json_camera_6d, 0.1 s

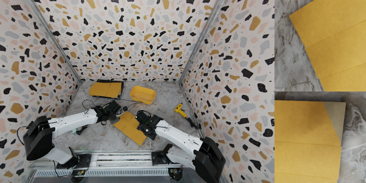R 64 291 692, -7 51 85, 83 50 -23, 81. L -162 197 751, 13 28 95, 49 81 -30, 11. Camera 791, 2 -64 -77
{"right": {"position": [0.064, 0.291, 0.692], "rotation": [0.548, -0.696, 0.463, 0.834, 0.500, -0.234], "gripper": 0.081}, "left": {"position": [-0.162, 0.197, 0.751], "rotation": [0.859, -0.511, 0.031, 0.495, 0.815, -0.303], "gripper": 0.011}}

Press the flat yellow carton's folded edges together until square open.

{"right": {"position": [0.060, 0.291, 0.701], "rotation": [0.551, -0.701, 0.452, 0.832, 0.503, -0.234], "gripper": 0.080}, "left": {"position": [-0.177, 0.193, 0.784], "rotation": [0.679, -0.659, 0.325, 0.727, 0.539, -0.426], "gripper": 0.002}}
